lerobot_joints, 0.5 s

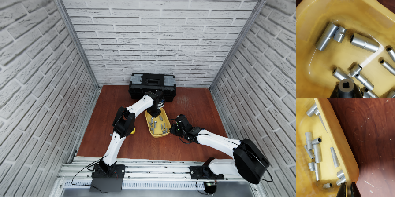R joints 37 76 35 -11 -1 54, 263 -107 71, 47 37 -80, -17 -85 -49, 7. L joints -36 131 116 -68 5 8, 374 15 73, 4 -13 -99, -70 -71 7, 16. Camera -113 66 891, 63 0 -78, 1 -100 1
{"right_j1.pos": 37.1, "right_j2.pos": 76.3, "right_j3.pos": 35.2, "right_j4.pos": -11.4, "right_j5.pos": -0.8, "right_j6.pos": 54.4, "right_grip.pos": 8, "left_j1.pos": -36.1, "left_j2.pos": 131.4, "left_j3.pos": 115.8, "left_j4.pos": -67.9, "left_j5.pos": 4.6, "left_j6.pos": 7.8, "left_grip.pos": 18}

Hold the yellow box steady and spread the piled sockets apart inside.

{"right_j1.pos": 37.2, "right_j2.pos": 76.6, "right_j3.pos": 35.6, "right_j4.pos": -12.3, "right_j5.pos": -0.6, "right_j6.pos": 54.9, "right_grip.pos": 3, "left_j1.pos": -33.2, "left_j2.pos": 134.0, "left_j3.pos": 119.9, "left_j4.pos": -68.2, "left_j5.pos": 3.1, "left_j6.pos": 37.5, "left_grip.pos": 1}
